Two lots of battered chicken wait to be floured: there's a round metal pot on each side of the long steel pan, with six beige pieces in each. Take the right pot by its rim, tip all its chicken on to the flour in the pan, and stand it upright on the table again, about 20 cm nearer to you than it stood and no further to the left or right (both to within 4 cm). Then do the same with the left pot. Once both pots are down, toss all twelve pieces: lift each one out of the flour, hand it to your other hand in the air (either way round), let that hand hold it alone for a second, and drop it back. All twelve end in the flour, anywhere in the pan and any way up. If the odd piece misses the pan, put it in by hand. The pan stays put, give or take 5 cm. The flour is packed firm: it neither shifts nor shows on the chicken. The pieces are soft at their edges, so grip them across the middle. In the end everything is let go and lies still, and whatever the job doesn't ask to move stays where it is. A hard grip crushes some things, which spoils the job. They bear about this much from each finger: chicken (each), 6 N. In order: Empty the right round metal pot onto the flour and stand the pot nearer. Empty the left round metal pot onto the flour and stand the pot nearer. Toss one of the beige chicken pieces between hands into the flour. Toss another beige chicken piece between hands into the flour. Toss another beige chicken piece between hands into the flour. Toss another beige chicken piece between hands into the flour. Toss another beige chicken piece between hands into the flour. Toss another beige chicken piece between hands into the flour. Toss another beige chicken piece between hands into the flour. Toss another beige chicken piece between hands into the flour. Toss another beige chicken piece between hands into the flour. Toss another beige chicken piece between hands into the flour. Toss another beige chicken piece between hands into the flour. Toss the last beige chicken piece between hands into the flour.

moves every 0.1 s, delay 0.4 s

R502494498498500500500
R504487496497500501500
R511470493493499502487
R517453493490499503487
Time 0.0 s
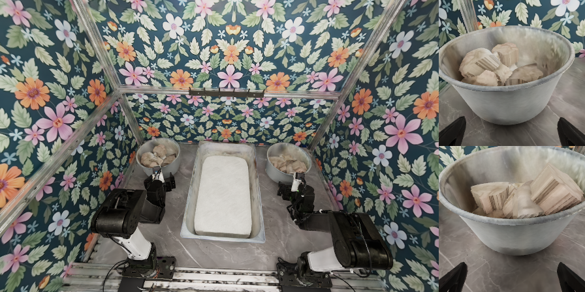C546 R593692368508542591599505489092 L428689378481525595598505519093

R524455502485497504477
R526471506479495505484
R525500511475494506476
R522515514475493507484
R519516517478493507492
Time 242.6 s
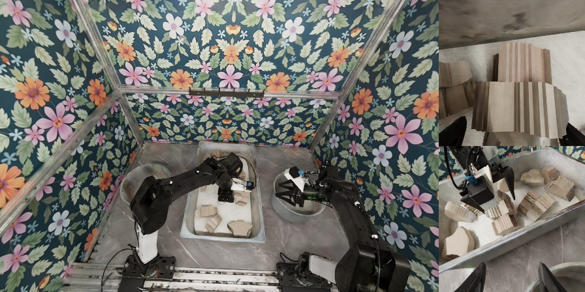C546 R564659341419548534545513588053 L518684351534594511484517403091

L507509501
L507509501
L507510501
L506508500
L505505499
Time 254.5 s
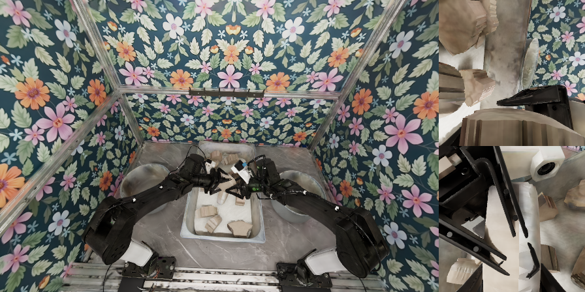C546 R513667348413546518536533587046 L513664352588543518542410511070

R497491505502500502495
R498494503501500501495
R499497501
R499497500
R499498500
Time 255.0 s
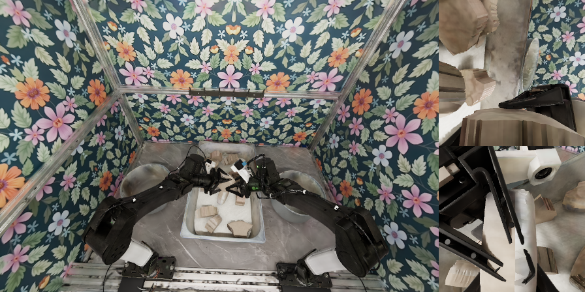C546 R513665349413546519536533587040 L513664352588543518542410511070

R499498500
R500498500
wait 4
L500500500500500499515
L500500500500500499515
L500501499499500500510
L500503498
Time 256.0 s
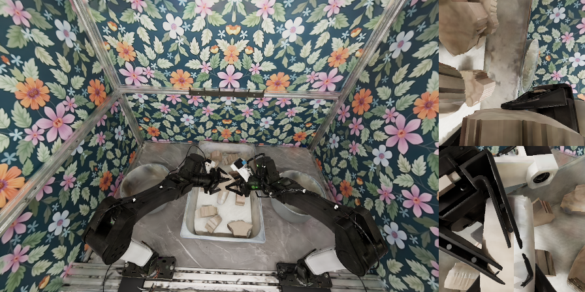C546 R512665350413545520537532587038 L513664352588543519542410511070

L500504498
L499504498
R500502499 L499504498
L499503498
L494501497
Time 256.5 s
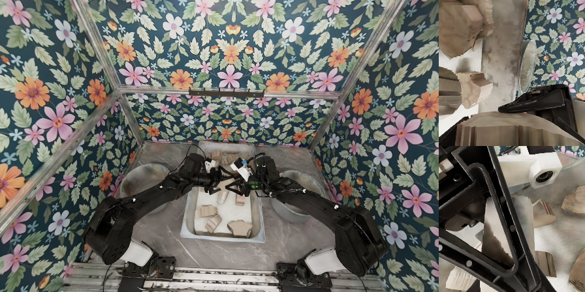C546 R512664350413545519536532588038 L513663353589542520541409509085

L490498496
L479490493501501500500
L469483491503501500500
L469482490509505503500
L474488487512509506500
L482497488516513510500
L486498490519514511500
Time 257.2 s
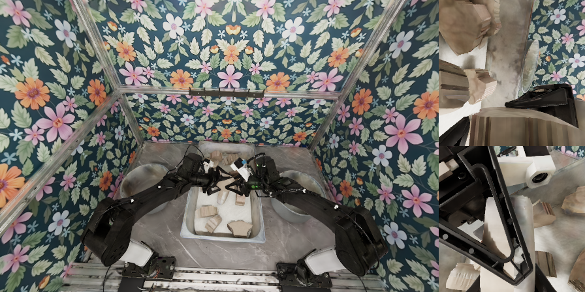C546 R512664350413545519536532588038 L511664352588543519542410512085

R501502499 L487496492523515511500
R501502497500499499500 L487495493524516511500
R503505489497495496500 L486495494525516512500
R504508480495491493500 L486495495526516512500
R506512469492486490500 L485497495526516512500
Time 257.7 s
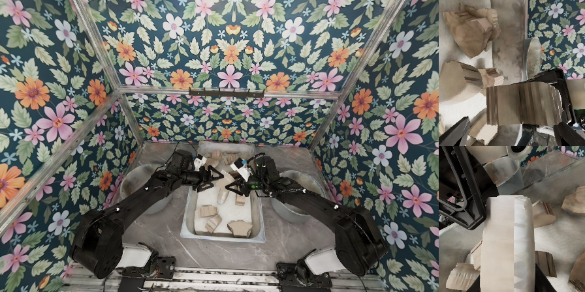C546 R512664350413545519536532588038 L501659351586547519549413494085

R506511463490481488500 L485498496526515512500
R506514459489478487500 L484499498526515512500
R507521456487477486500 L485499499527514513500
R509529455485477485500 L484499500527514513500
R509531458485478485500 L485499500526513513500
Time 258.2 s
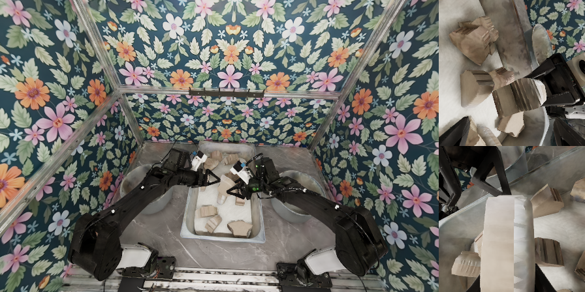C546 R514667345415552511533535588038 L496659350584552517554425462085

R507521467488482489500 L488499501520510510500
R506517474491486493500 L490499501518509508500
R505513480493489495500 L491499501515508507500
R504513483494490497500 L491498501514507507500
R502512486495492497500 L492498501512506506500
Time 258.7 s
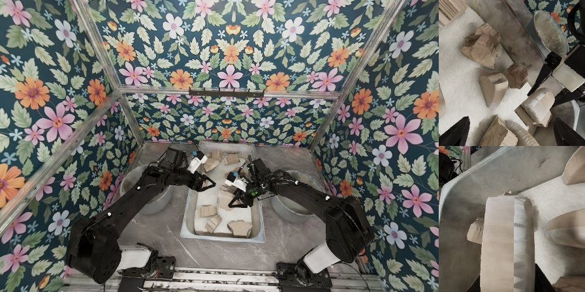C546 R515676333426565483519544588038 L491660349580557519554446435085

R501509488495493498500 L493497501511504505500
R501506489496494498500 L494496501510503504500
R501507490496495498500 L493497501511504505500
R501507491496496499500 L491498501512505506500
R501508492497496499500 L490501501514506507500
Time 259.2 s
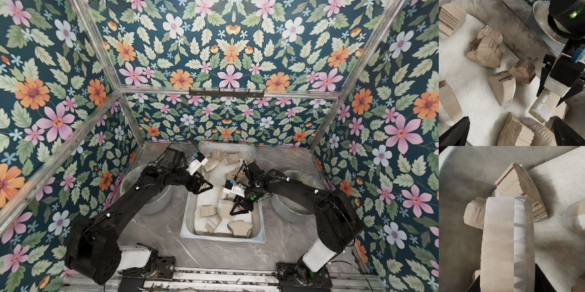C546 R516683328433568471512549586038 L489661350578560520550460423085

R502508492496497499500 L490501501513506507500
R502507492496497499500 L493501500510505505500
R502506492497498499500 L494502499506503504500
R502505492497498499500 L496502498504501502500
R502504492496498499500 L496502498
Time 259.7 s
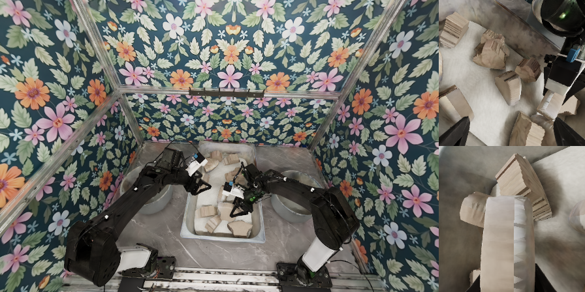C546 R516685327434569468510549586038 L487660351576561523547472416085

R502503492496498499500 L496502498
R502503492496498499500 L496503499
R502503492496498499500 L497504499
R501502493497498499500 L498503499
R501501494
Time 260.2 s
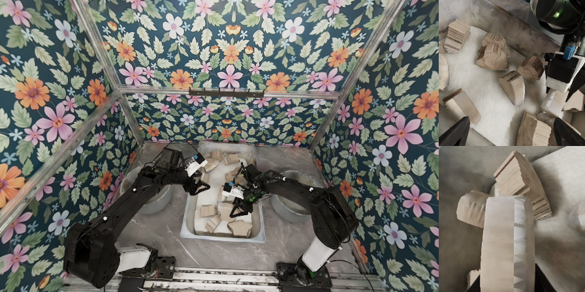C546 R516686327435569468510549586038 L487660351576561524545478413085

R500499496
R500499498
hold
hold
hold
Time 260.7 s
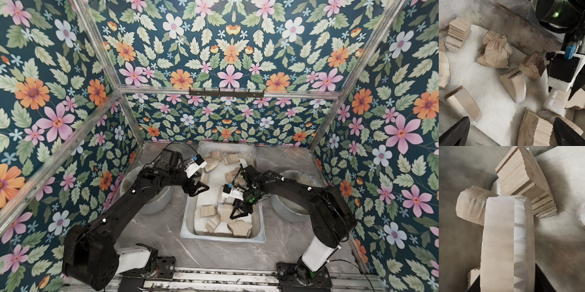C546 R516687326436569466509551586038 L486661350575561525545480413085

hold
R500500501500501500516 L497502501505504503500
R500500501500501500516 L493503502512507507500
R500500501500501500509 L493504502513508507500
L494503501512507507500
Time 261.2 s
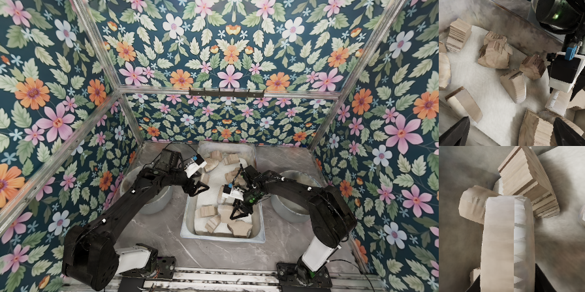C546 R516687325436568465508552585038 L486660350575561525545480413085

R503498502 L497502500508505504500
R505494503 L499500500505503503500
R510481507 L499500500502502501500
R515469510502502499500
R515461512504508499500
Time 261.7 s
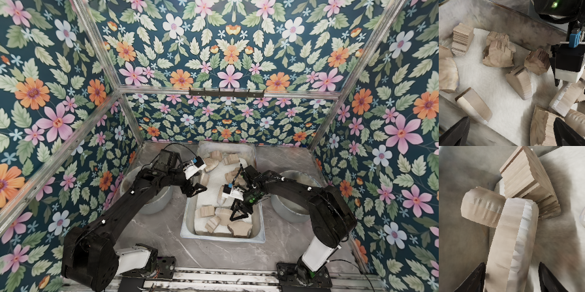C546 R516687325435568465508552585053 L484661351573562527540492409085

R515460509506513498500
R512466504507519495500
R510475505507524493500
R510486507506528491500
R508491511506530490500
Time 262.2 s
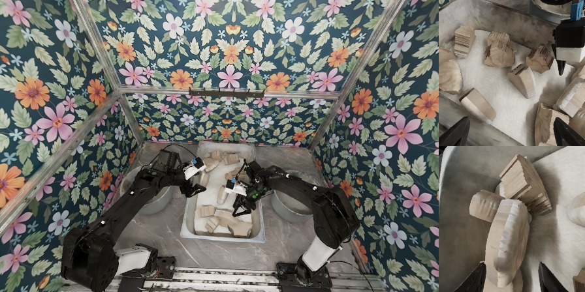C546 R519680328434568467511552585053 L483662351573562528539496408085

R507490515508531491500
R507488517509532491500
R508488519510532492500
R509489520511533492500
R510495522511534492500
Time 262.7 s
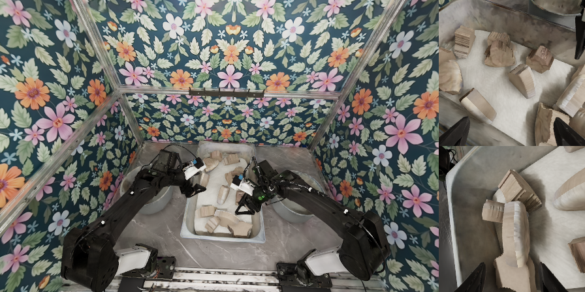C546 R522671326433573488536546581053 L483662351573563528538496408085

R511498523511534493500
R511501524512535493500
R510503525513535494500
R508502525514535495500
R508501527515536495500
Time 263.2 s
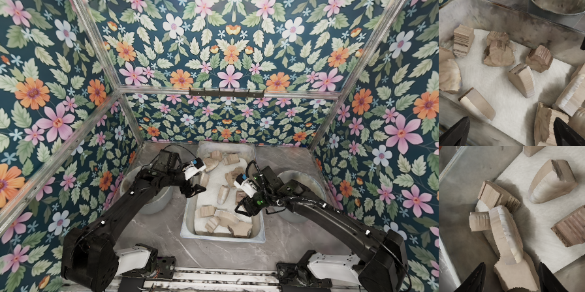C546 R524669326442580512564536568053 L483662351573563527538496408085

R507499528516536496508
R507500529516537496508
R508503529515536496500
R509502527514534496500
R509497525514529497500
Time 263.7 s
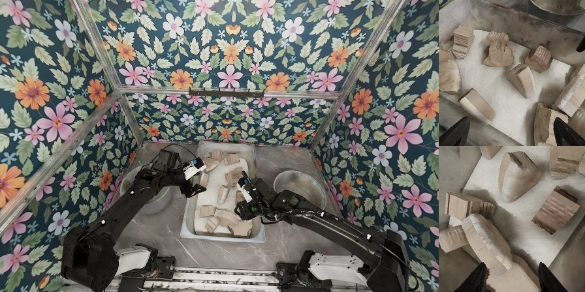C546 R525674328459585534586523546055 L483662351573563527538496408085

R507493524514526498500
R506491523515525498500
R505489522514523498500
R505487520513521499500
R506486519513518499500
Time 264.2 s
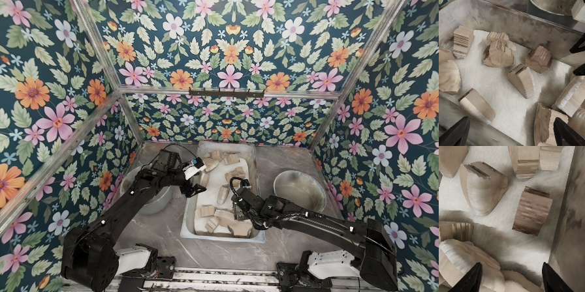C546 R526679331479585549597513520060 L483662351573562527538496408085

R505485517512514500500
R505485515511510500500
R504485513510508500500
R503484513509506500500
R502485512509505500500
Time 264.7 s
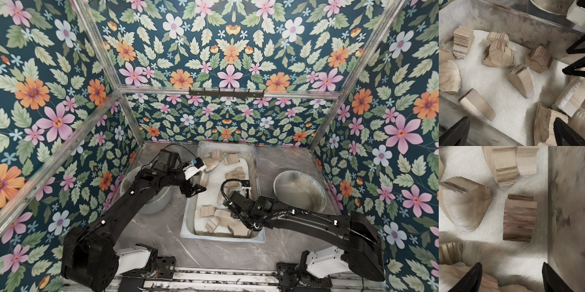C546 R526681334494582557600508500060 L483662351573562527538496408085

R502485512509505500500
R502487511508504499500
R502491509506503499500
R502494506504502499500
R502498503
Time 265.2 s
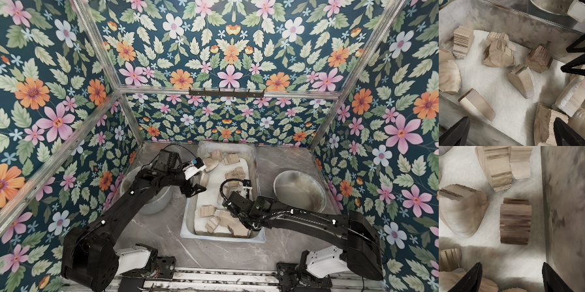C546 R527680335496580559600508495060 L483662351573562527538496408085

hold
hold
hold
hold
R500502503496500501500
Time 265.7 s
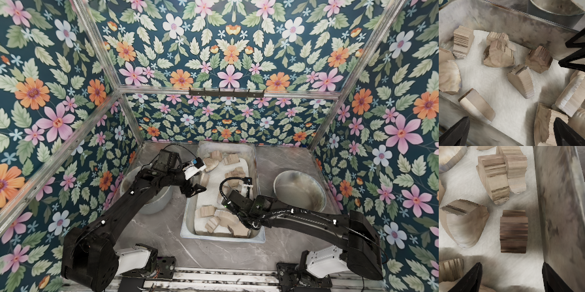C546 R528677337499577564599508493060 L483662351573562527538496408085

R500504507493500501500
R499507512487499501500
R499511515482498502500
R498513509484497502500
R497514501488495501500
R497520500492495501500
R496523503494495501500
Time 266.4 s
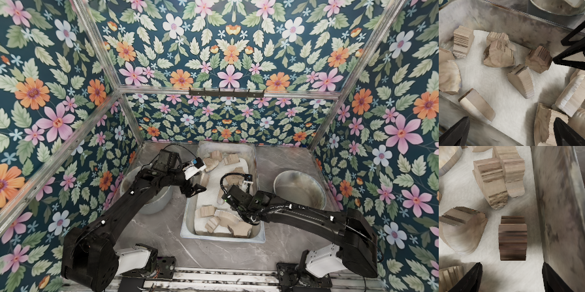C546 R528677340500578562599508490060 L483662351573562527538496408085

R496526506496496501500
R498522504496497501500
R497519503497497501500
R497516503497497502500
R498517503497497501500
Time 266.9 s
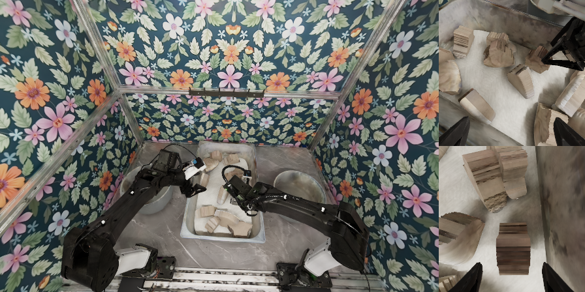C546 R528682346499585553599508489060 L483662351573562527538496408085

R499518502497497501500
R498517501497497501500
R499516500497497501500
R499515500497497501500
R499515500497497501500
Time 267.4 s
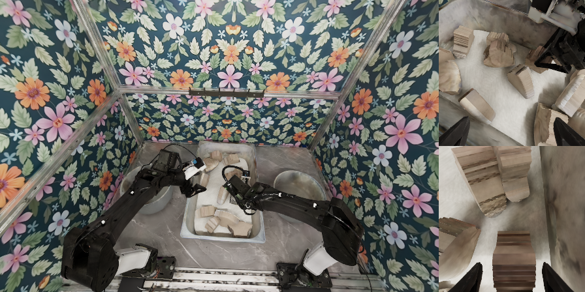C546 R528687348499585553599508489060 L483662351573562527538496408085

R500513499497498501500
R500511498497498501500
R500509497497498501500
R500509496497498501500
R501509496497498501500
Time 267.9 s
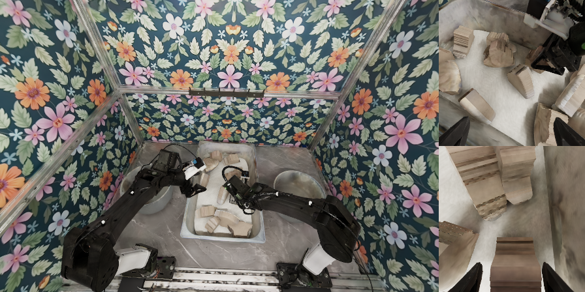C546 R528690350499585553599508489060 L483662351573562527538496408085

R501509496497498501500
R501508496497498500500
R499504498
R498502499
hold
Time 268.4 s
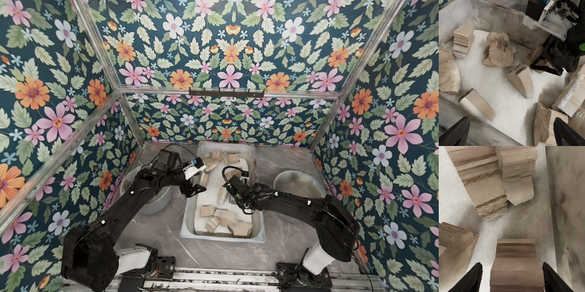C546 R528691350498585552599508490060 L483662351573562527538496408085

hold
hold
hold
R502500500
R504500500
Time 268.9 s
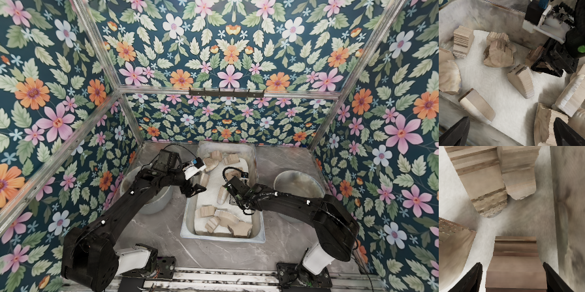C546 R527692349497586550599509491060 L483662351573562527538496408085

R504500500
R503499500
R501497500501500501480
R500497500501500501480
R500497500501500501489
R499496500
R500496500
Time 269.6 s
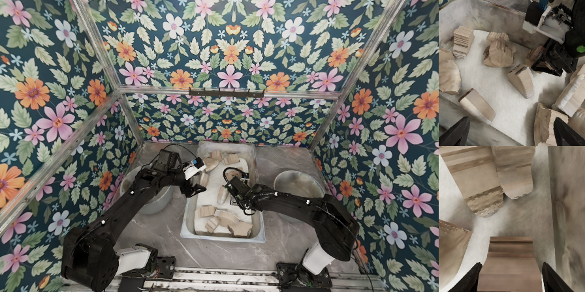C546 R528693349498587550599508491056 L483662351573562527538496408085

R500496500
R500496500501500501495
R499497500500500501495
hold
hold
hold
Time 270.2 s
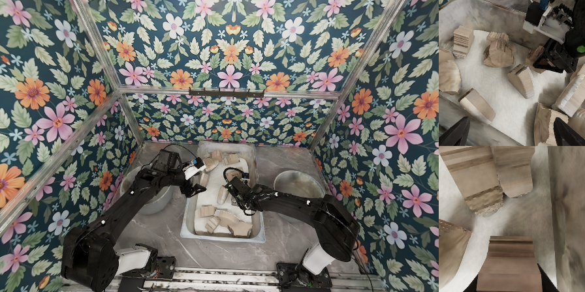C546 R528693349498587550599508491041 L483662351573562527538496408085

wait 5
R500495501 L501499500
R500491501 L502497500
R500480501500499501500 L504493499500502499500
R498470502500499503500 L506490498499504499500
R494461503499497510500 L508489496498505499500
R491459502498494515500 L510489494498506498500
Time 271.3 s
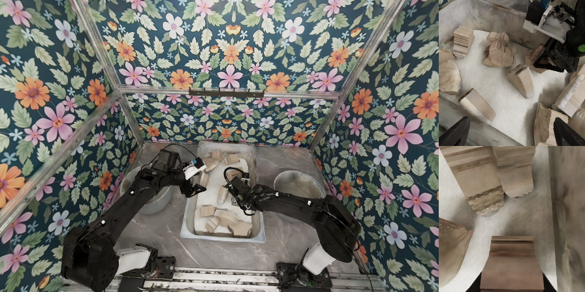C546 R528693349497587550599509491038 L483661351573562527538496408085

R487463501496492519500 L512491491497507498500
R482466499494490521500 L515492490497507498500
R476467499494488523500 L517493491497508498494
R472466499494487525500 L517494491497507498494
R469465499494487526500 L517496492497507498500
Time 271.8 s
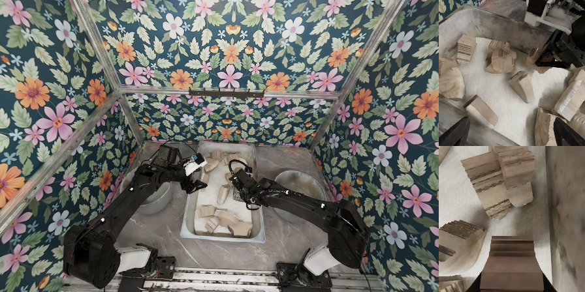C546 R528682350488587549598518492038 L485656353575561526536496407085

R467463501495487527500 L518498493497507498500
R471469501498489521500 L513500494497505498500
R471470502499490521500 L512502495497505498500
R472472502500490520500 L512502495497504498500
R473471504500491520500 L513501495498505498500
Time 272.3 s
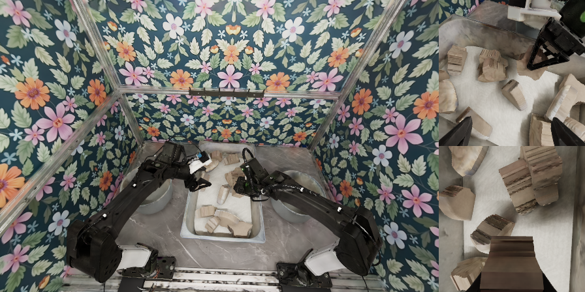C546 R524672351462584539591542497038 L490653352578559520529494404080

R476473506502493517500 L511500496498504498500
R476477506502493516500 L510499497499503498500
R477481505501494515500 L510500498499503498500
R478483506500494515500 L511501498499504498500
R478485506500495515500 L510501498499504498500
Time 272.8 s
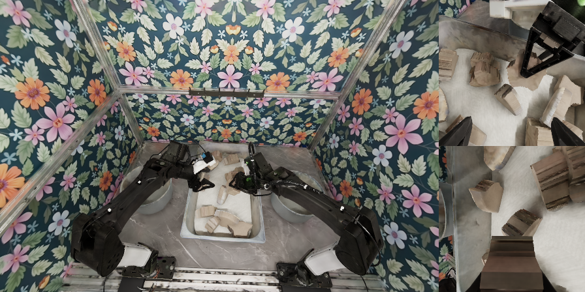C546 R518666351444577531581559501038 L494654351579559515524491403080

R480488506500495514500 L509501498500503498500
R481493506500495513500 L509500497500503497500
R482498505499495512500 L509500497500503497500
R485502504499496509500 L508502497499503498500
R488503503499497507500 L506503496498502499500
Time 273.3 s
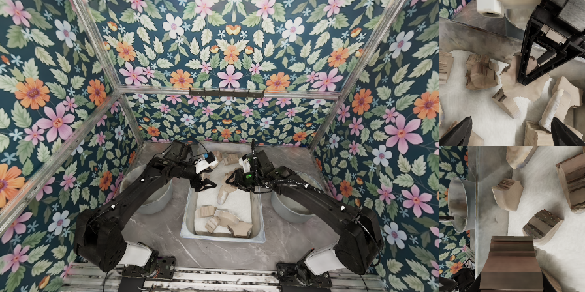C546 R514662351433568528572569505038 L496655351580559512522490403080

R490502502500497505500 L505503496
R491501503500497504500 L504502496
R492502503500498504500 L504502496
R492502503500498504500 L503502496
R494502502500498503500 L502502498
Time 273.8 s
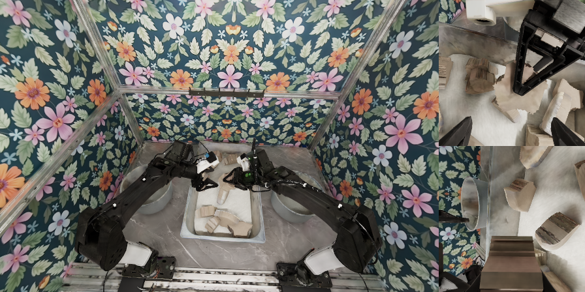C546 R511661352427563526566575506038 L497655351581558512521491403080

R496501501 L501503498
R498500500 L500503499
L500503499
L500503499
L499503499
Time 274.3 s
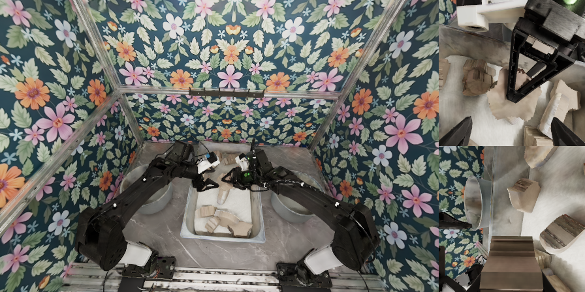C546 R509661353424560525564577507038 L498654351582557510520490402080

L499503499
L499502499
hold
hold
hold
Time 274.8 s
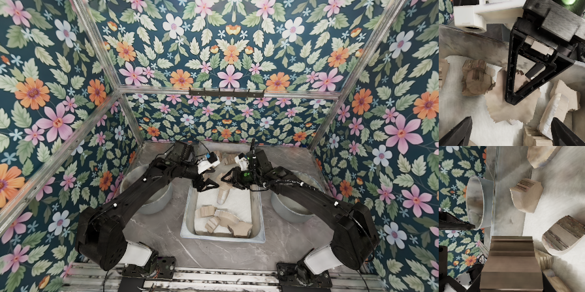C546 R509661353423560524563577508038 L498655350582557510519490402080

hold
L504503501
L508506501500501501500
L515510503
L518513505
L516513507
L511510508502498502500
L509506509503497501500
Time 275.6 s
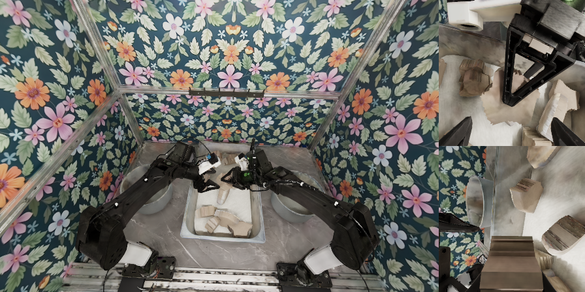C546 R509661353423560524563577508038 L499656350582557509519489402080

L508505509503497501500
L507505509503497501500
L507507509502497502500
L506507508502497502500
L505506507502497502500
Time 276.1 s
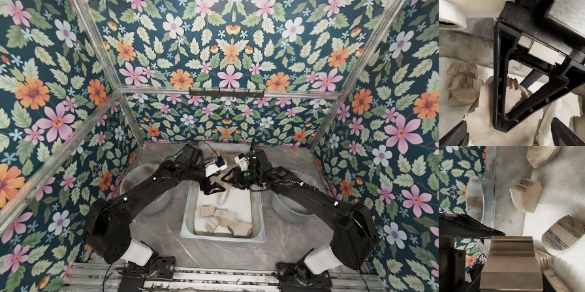C546 R509661353423560524563577508038 L506660349582557506516488402080

L504505507502497501500
L503503507502497501500
L501503507502497501500
L500502506502498501500
L500502506502498502500
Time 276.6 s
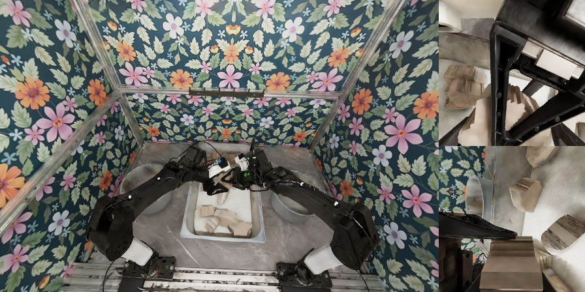C546 R509661353424560524563577508038 L509662350582557506516488402080

L499501505502498502500
L499501505502498502500
L499500505
L500499503
L501499502
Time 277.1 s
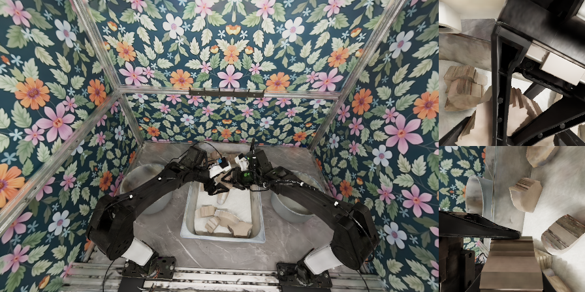C546 R509661353424560524563577508038 L509663351582557507516488402080

L501498502
L501498501
L500498501
L500497501
L501497501
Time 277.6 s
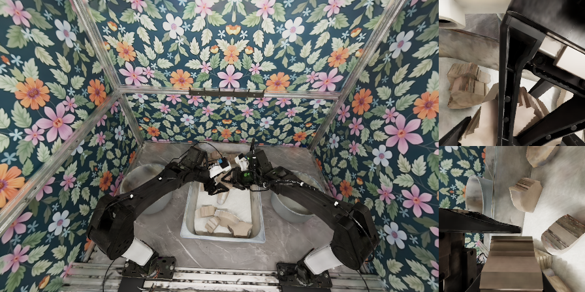C546 R509661353424560524563577508038 L509664351581559509518490402080

L500497501
L500497501
L500498501
L500498500
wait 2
L500499500500500499486
L500499500500500499486
L500499500500500499492
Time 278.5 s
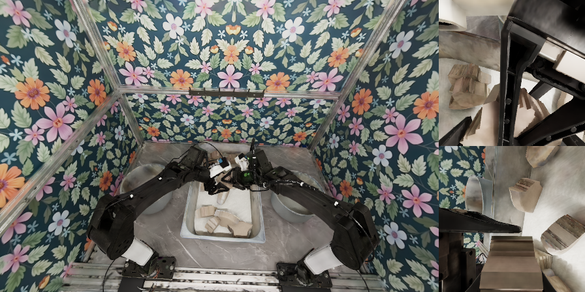C546 R509661353424560524563577507038 L509663352581559509518490402080

hold
hold
hold
L500500498499500500494
L500501498499500500494
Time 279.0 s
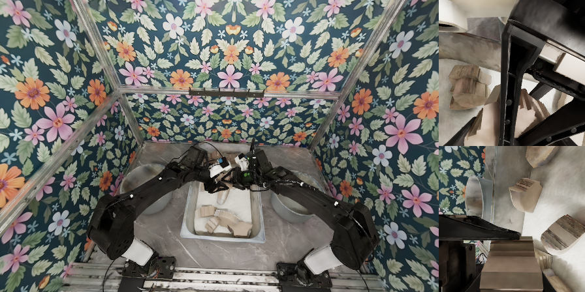C546 R509661353424560524563577507038 L509663352581558509518491402066

hold
hold
hold
hold
hold
hold
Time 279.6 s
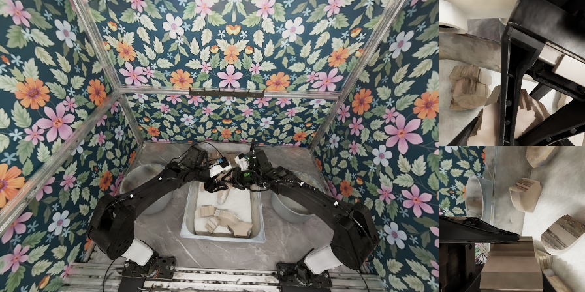C546 R509661353424560524563577507038 L509663352581558510518491402062

hold
hold
R500500500500500500515
R500500500500500500515
R500500500500500500509
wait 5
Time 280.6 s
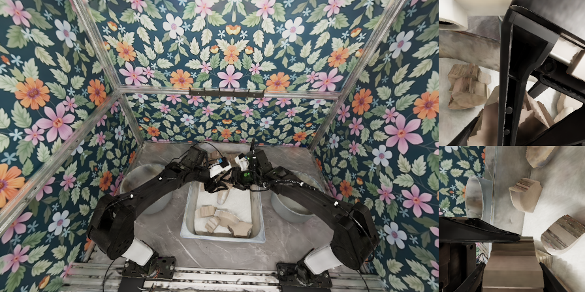C546 R509661353424560524563577507052 L509663352581558509519489402062

R504497499
R508493498
R519485495
R529476491502499500500
R524477490
R527480486506494499500
R531486484508491496500
R531490485507491496500
R535495484510490495500
R537500481512487494500
